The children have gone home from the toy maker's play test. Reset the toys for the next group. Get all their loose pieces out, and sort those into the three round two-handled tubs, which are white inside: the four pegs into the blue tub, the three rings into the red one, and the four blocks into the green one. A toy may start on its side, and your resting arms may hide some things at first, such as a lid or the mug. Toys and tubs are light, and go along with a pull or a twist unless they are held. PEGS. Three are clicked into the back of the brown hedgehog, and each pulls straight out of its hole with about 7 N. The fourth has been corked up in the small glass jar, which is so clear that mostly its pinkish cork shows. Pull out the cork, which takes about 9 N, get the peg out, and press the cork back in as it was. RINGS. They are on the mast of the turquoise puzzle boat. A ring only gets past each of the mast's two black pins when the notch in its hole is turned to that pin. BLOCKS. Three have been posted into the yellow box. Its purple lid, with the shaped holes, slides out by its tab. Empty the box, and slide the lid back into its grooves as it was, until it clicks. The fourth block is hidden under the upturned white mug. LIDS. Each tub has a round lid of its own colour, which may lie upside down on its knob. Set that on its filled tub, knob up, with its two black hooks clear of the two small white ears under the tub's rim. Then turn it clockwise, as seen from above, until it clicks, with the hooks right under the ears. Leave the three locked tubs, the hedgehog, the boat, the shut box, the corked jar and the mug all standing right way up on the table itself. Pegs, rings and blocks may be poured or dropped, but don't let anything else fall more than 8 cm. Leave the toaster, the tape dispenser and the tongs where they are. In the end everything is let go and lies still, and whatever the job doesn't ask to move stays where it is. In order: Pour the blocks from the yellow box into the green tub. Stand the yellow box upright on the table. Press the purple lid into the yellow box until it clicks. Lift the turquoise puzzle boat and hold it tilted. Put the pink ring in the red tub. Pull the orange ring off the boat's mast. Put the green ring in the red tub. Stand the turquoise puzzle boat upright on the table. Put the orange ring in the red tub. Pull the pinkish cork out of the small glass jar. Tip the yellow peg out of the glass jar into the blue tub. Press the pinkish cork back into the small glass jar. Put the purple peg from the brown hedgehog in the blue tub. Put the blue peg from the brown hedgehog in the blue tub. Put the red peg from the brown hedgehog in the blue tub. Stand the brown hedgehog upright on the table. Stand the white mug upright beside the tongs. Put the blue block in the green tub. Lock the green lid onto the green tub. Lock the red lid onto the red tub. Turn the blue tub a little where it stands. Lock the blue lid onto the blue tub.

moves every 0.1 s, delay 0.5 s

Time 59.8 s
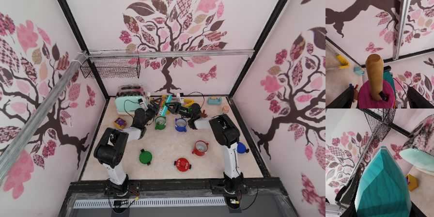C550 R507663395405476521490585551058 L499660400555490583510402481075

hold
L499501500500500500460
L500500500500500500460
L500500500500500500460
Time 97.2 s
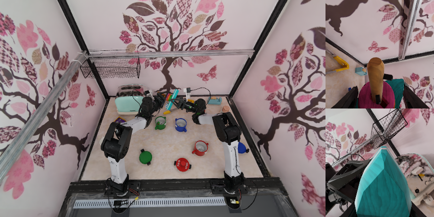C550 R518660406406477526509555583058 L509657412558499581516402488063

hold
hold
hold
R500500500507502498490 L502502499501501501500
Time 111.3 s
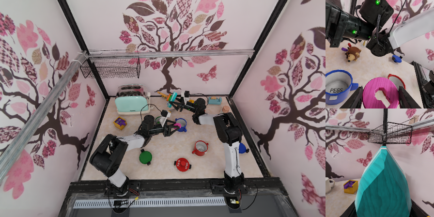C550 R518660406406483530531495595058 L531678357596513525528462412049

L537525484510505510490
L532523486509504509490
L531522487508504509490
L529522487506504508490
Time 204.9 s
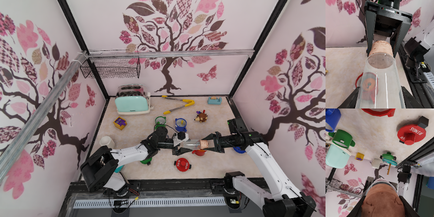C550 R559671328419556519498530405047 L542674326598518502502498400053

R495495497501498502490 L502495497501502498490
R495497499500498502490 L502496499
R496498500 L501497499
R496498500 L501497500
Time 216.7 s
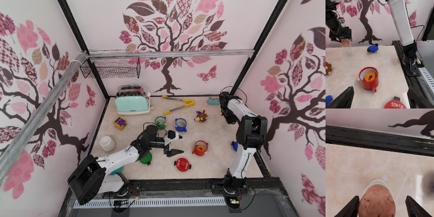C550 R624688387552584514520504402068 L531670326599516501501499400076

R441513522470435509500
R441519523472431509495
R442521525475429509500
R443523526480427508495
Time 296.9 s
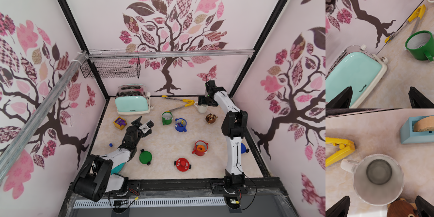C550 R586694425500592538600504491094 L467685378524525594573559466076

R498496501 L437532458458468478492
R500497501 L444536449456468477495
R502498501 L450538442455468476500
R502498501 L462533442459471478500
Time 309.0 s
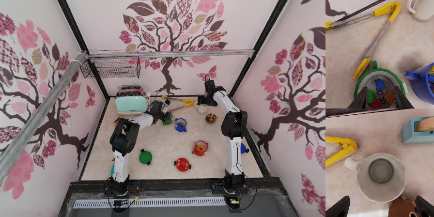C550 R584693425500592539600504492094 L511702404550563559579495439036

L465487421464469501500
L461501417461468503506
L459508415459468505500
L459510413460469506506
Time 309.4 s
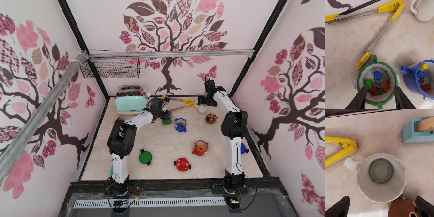C550 R584693425500592539600504492094 L508693396543571555586486451042

L460509411460470506505
L461511409460470505507
L462513406459471505500
L462515408459472505500
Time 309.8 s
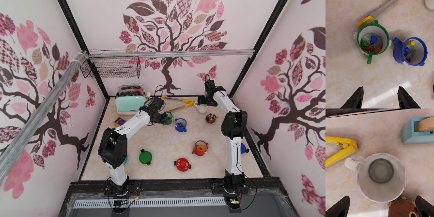C550 R584693425500592539600504492094 L501690374531588537595474482050

L464513410461473505500
L466510421465475505500
L468508430470478505500
L475504445477484505500
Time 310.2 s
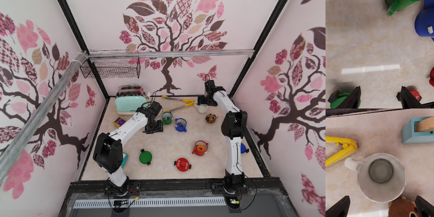C550 R584693425500592539600504492095 L491694351521597510596478518058

L479502456482488505500
L486498469488492504500
L488497477491495503500
L490496481494496503500
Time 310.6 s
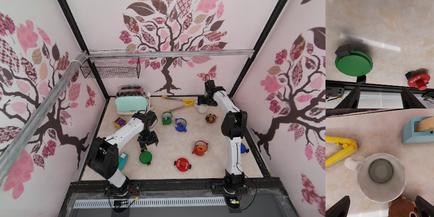C550 R584693425500592539600504492095 L483699329519597482589491544058

L490496483494497503500
L490497483494497503500
L490497483494498503500
L491497485495498503500
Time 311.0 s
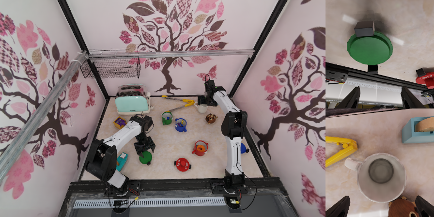C550 R584693425500592539600504492095 L481700322519595473586498552058

L494497490497499502500
L497499495
L498500498
hold
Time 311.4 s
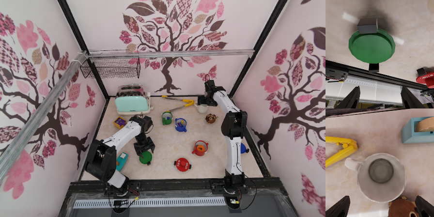C550 R584693425500592539600504492095 L480700321518594471585500553058

hold
hold
hold
L503510497500499500500
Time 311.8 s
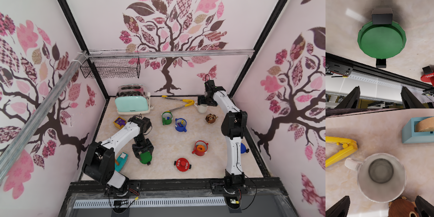C550 R584693425500592539600504492095 L478699318517593469584502554058

L506518494501498500500
L509527491
L513530494504499498500
L514528497505499497500
L514526500505499496500
L514521503505500496500
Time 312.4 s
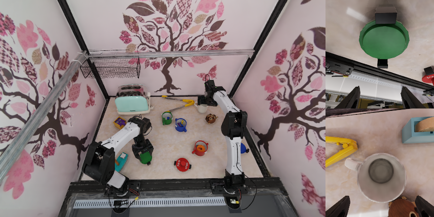C550 R584693425500592539600504492095 L477701316516593467583505555058

L513517503505501496500
L511511505504501497500
L509506505503501497500
L507503505502500498500
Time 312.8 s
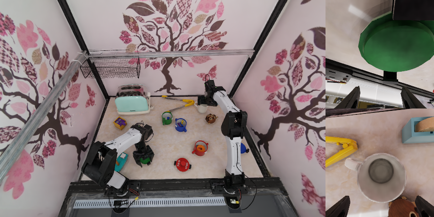C550 R584693425500592539600504492095 L478711311515593467583507556058

L506502503
L506502502
L505502501
L504502501
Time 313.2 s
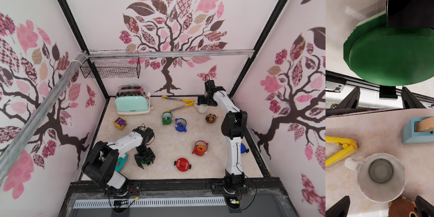C550 R584693425500592539600504492095 L480715311517594470583503556058

L503502501
L502501500
hold
hold
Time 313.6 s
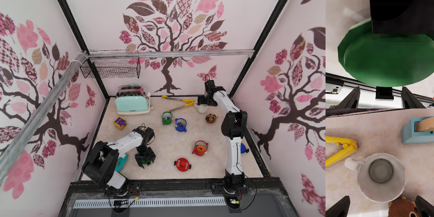C550 R584693425500592539600504492095 L481715312518594471583502556058

hold
hold
L500500500500501500460
L500500500500501500460
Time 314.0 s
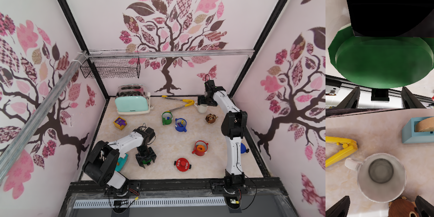C550 R584693425500592539600504492095 L482715312518594471583501556058

L500500500500500500460
L499499500500500500478
L499499500500500500479
L500499500500500500479
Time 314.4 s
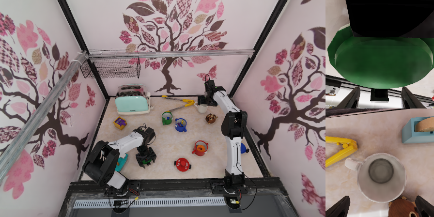C550 R584693425500592539600504492095 L482715312518594471583501556040

hold
hold
hold
hold
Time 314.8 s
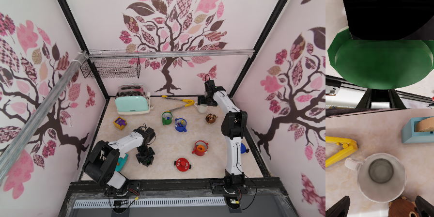C550 R584693425500592539600504492095 L482715312518594471583502556022

R492493494499495505500 L499490500
R484486489499490510500 L500480500
R474475480499484517494 L502469502501501498490
R466466471499479521494 L504462504503502496490
R459461462498474526487 L514463514508507486490
R455461456497471529490 L524467523513512478490
R449465450496468532485 L536475539522518469490
R445469446495466534490 L545479554530521462490
R441472444496465535485 L550480566540524458490
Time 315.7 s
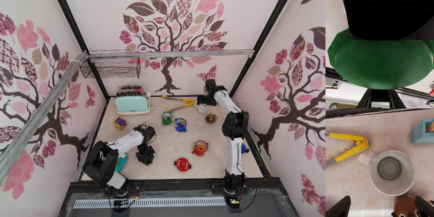C550 R578686421484591539599516503089 L483709313518594471583501556022

R440472444496465536490 L553479574547526456490
R439474444497465537485 L551478576553527458490
R439474445498465538490 L547479573555528461490
R436480445498465538491 L541476568558527464490
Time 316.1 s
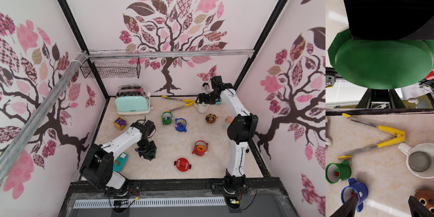C550 R566672410450581530586542529071 L491702320536591479587476543022

R436482446498466537500 L538470566561526466490
R444489454497470532500 L532466560564525468490
R453498462495475528500 L529462556566524470490
R466509474492482520500 L523461549567523473490
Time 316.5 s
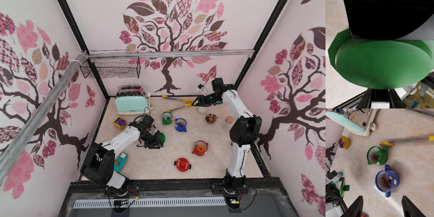C550 R552666397421561509556566550052 L504698339566575500575434507022

R475514482490488514500 L519460543568521476490
R485508489492493510500 L514461535563518479490
R492503493493496507500 L510462528559515482490
R495503496494498505500 L506466521548511486490
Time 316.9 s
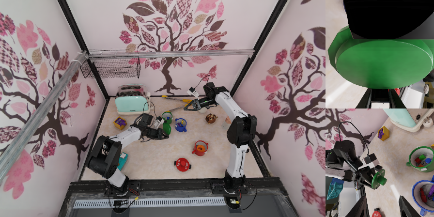C550 R534660383408536482517575564049 L513696355585551513552425460022

R496505497493498504500 L504470515540508488490
R496507498493499503500 L502474510530505491490
R496507498493499503500 L500478506522503493490
R496507498493499502500 L499482504517502495490
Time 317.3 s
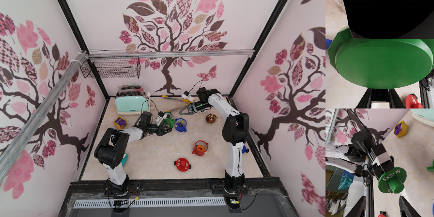C550 R529663379408527473504578563049 L517692366595528517530446421022

R497506497495499502500 L498485503514501496490
R498503498497499501500 L497487503512501497490
L497488503511501497490
L498489503510501497490
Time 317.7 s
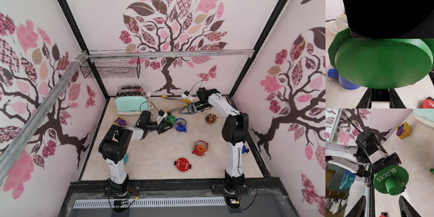C550 R529663379407525472502579562049 L519688369597517517522464409022

L499490502508501497490
L500492501506500498490
L500494501504500499490
L500497501
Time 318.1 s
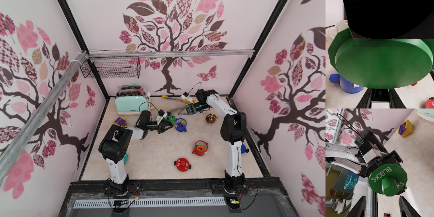C550 R528664379407522470500581558049 L519687369597515517521468408022

L500498501
hold
hold
hold
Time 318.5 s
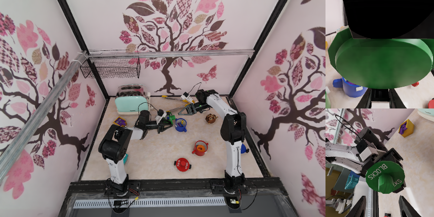C550 R528664379407522470500582558049 L518685369598512517519474406022

R495506497498500500500
R489510494496500501500
R484513492496499501500
R482508492
R484498495
R486493496503501502500
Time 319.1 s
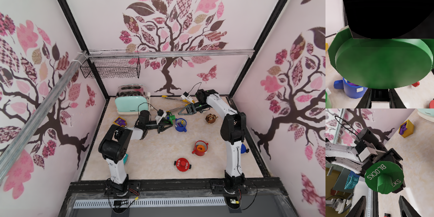C550 R528664379407522470500581558049 L519685369598512517519475405022

R487489496504501502500 L501498501
R485489494505500502500 L502498500
R484490492506499502500 L503498499
R483490490506498502500 L503498499
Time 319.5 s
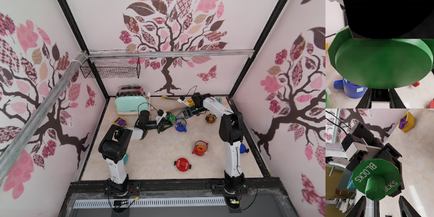C550 R523672376408520467500585552049 L518685369598512517520474405022

R485490489506497501500 L503498499
R485491489505497501500 L503498499
R486491488505497501500 L504498498
R487491488504497501500 L504498498
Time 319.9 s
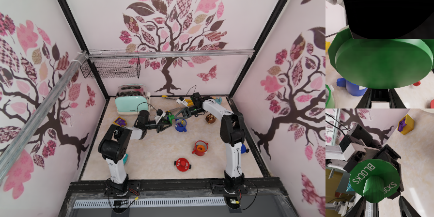C550 R521672378407520470500585553049 L517685370598512518521474406022

R487491487504496501500 L505498497
R487491487504496501500 L505498497
R487491487504496500500 L505498497
R487491487504496500500 L505498497
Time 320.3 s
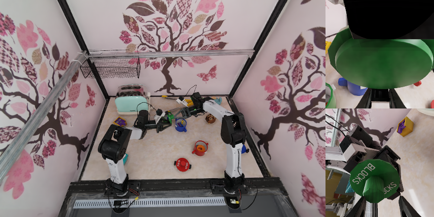C550 R521672378406519471500584554049 L516685371597512519522474406022

R488491487504496500500 L505498497
R488491487504496501500 L505498497
R488491487504496501500 L505498497
R488491487504496500500 L505498497
R488491487504496500500 L505498497
R500500500500500500500 L505498497
L505498497
L505498497
L504498497
R503497501502499501500 L504498497
R508495502504499501500 L504498497
R512493505504499501500 L504498498
R515492507504499501500
R519493509 L495506498503501500490
R524496508 L486510501508499501490
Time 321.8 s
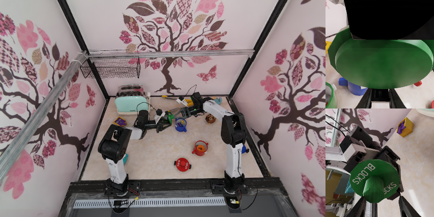C550 R521672378406519471500584554049 L517685371597512519522474406022

R526499507495503499500 L483510504508498500490
R529498508492504498500 L484510504506498501490
R522498503495504498500 L487508504503498500490
R514499498498503498500 L488508504
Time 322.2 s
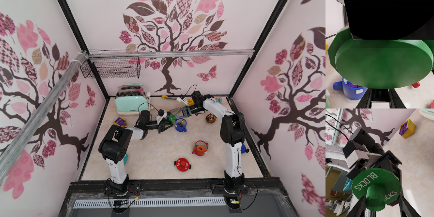C550 R522668378407520469497580560048 L521684368598512515518475405022

R505502492502502498500 L488509504
R500498490506502499500 L488510504
R497491491510502500500 L490509504
R496489494512501501500 L495507503
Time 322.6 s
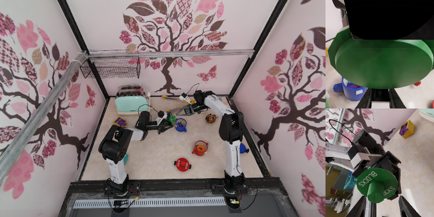C550 R527666380407520469498581559048 L519685368598511516518482403022

R501491501510502500500 L498506501
R505496506506503499500 L500504500
R508499506503504499500 L500502500
R508499505502503499500
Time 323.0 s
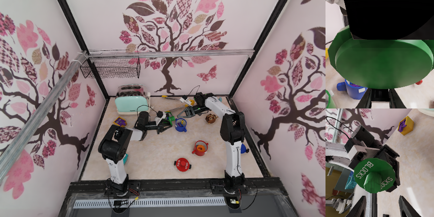C550 R526669376407521469499581558048 L517685369598510518519483403022

R509497504501503498500
R509495504502503499500
R508495503502503499500
R506495502
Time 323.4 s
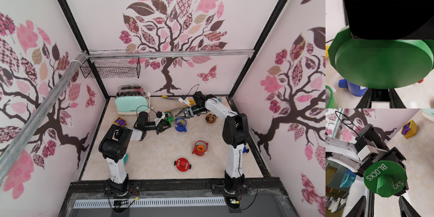C550 R524667375407521470497577564048 L517687369598511518519482403022

R505498502
R503502502
R501504501
R500503500
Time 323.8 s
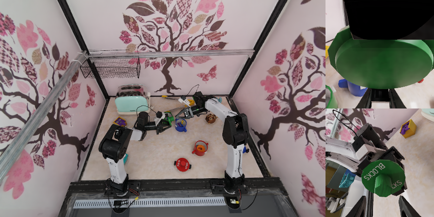C550 R524667375407522470498576565048 L517687369598511518519482403022

R500502500
hold
hold
hold
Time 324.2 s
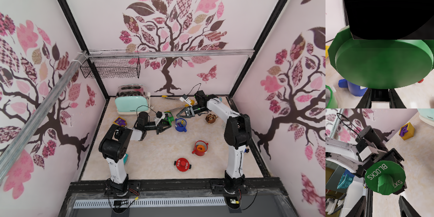C550 R525666375407523472499576565048 L517687369598511518519482403022

hold
R493505499493500499500
R487508497488501498500
R481511496488501498500
R478511495492501499500
R476506495
R478499496502499501500
R481492499506499502500
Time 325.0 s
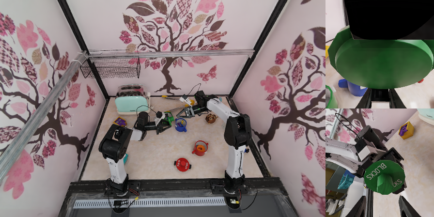C550 R525667376406523473501578563048 L517687369598511518519482403022

R484491499507499502500
R488492499506499502500
R492493499504499501500
R494494499504499501500
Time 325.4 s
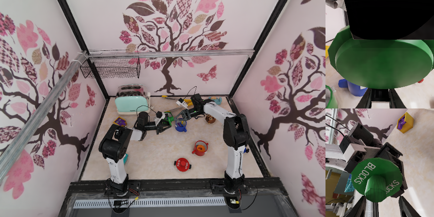C550 R520673374407522471503584554048 L517687369598511518519482403022

R495494498503499501500
R495494498503499501500
R496494497
R496494497
